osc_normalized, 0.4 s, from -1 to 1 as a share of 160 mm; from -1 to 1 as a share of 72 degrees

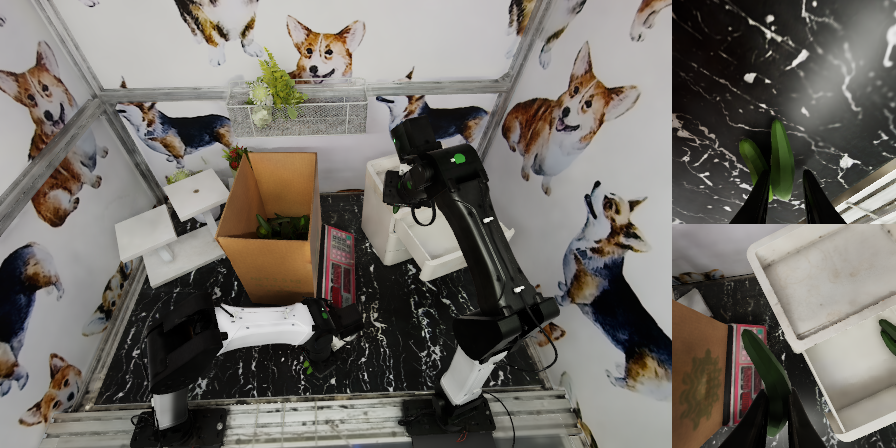R 377 -207 360, 59 3 -80, -9 -99 -10, 17. L 131 -11 24, 0 2 -100, -83 -56 -1, 29. Camera -122 -47 854, 65 -2 -76, -4 -100 -1

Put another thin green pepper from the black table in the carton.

[-0.020, 0.607, 0.408, -0.009, -0.234, 0.289, 0.70, -0.009, -0.004, -0.033, 0.003, 0.001, 0.000, 0.42]
